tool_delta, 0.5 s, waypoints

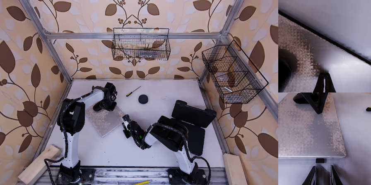R -102 880 432, -55 50 67, 78 1 63, 21. L -217 862 546, 2 99 13, 93 3 -35, 0. Camera 893, -1 77 63, 100 1 0

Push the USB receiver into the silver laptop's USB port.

R497497493501507499479 L497502508498498500500
